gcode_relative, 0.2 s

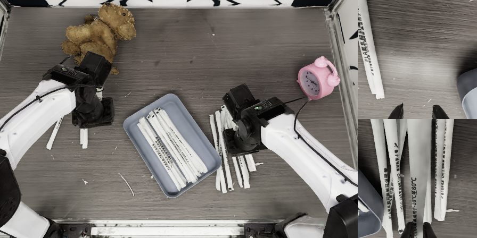R 229 -194 74, -3 -1 -100, 17 -99 0, 8. L 303 187 72, -2 0 -100, 12 -99 0, 27. Camera 52 -29 843, 32 0 -95, 0 -100 0

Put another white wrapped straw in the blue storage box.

T1 G91 G1 X0.0 Y0.0 Z0.0 A0.0 B0.0 C0.0 S6.4
T2 G91 G1 X6.7 Y16.5 Z-1.4 A-0.1 B0.0 C-2.5 S27.3
